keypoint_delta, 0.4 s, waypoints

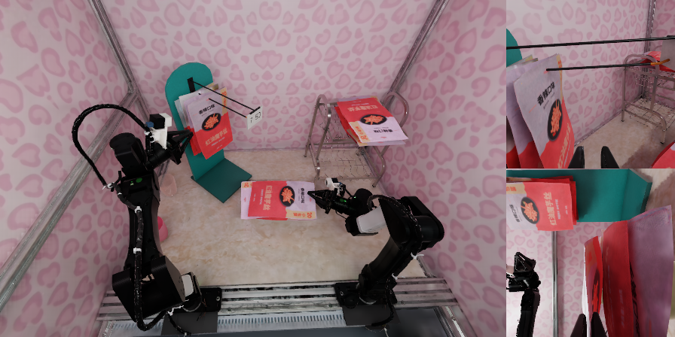R 231 710 483, -91 0 41, 0 100 1, 3. L -206 426 516, 64 -3 77, 77 5 -64, 14. Camera 870, 0 75 66, 100 0 0

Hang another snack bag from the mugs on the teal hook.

R501468497505497507504488508 L545528466492509507499501500
